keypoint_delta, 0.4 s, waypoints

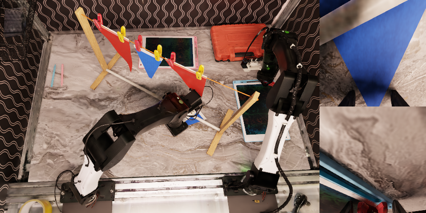R 475 846 460, 29 94 -18, 53 0 85, 47. L 51 853 246, 2 100 1, 57 0 -82, 45. Camera 866, -1 93 37, 100 1 0

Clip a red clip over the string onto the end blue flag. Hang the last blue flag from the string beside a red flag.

R501499500522500538475500464 L497500498496500504500500496
